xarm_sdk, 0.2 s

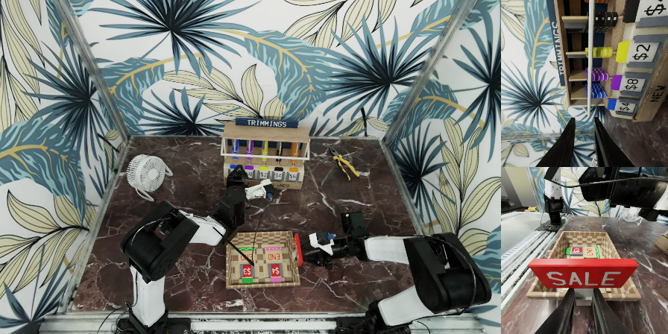R 193 -108 72, -4 96 -26, 100 5 2, 21. L 439 74 163, 100 -6 -7, -7 0 -100, 24. Camera -115 58 879, 62 -2 -78, -1 -100 2
right.set_servo_cartesian([193.3, -108.2, 72.4, 176.0, -75.0, 96.7])
right.set_gripper_position(202)
left.set_servo_cartesian([438.7, 73.9, 163.0, -93.8, -0.1, -93.7])
left.set_gripper_position(228)

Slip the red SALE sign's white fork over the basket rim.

right.set_servo_cartesian([192.5, -108.6, 70.3, 178.9, -74.7, 93.7])
right.set_gripper_position(386)
left.set_servo_cartesian([438.7, 74.0, 163.1, -93.8, -0.2, -93.6])
